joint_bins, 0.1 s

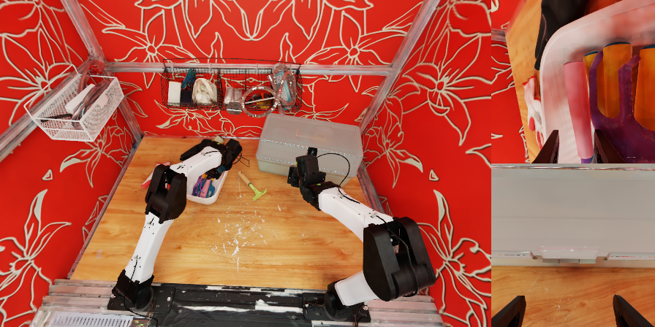R joints 17 87 53 -7 22 18, 417 -241 135, 78 -16 -61, -20 -98 0, 80. L joints -28 139 119 -64 -47 -6, 485 178 68, 40 61 -69, -18 -68 -71, 31. Camera -98 -34 794, 65 3 -76, 4 -100 -1

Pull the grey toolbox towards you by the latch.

128 128 128 128 128 128 221 128 128 128 128 128 128 84
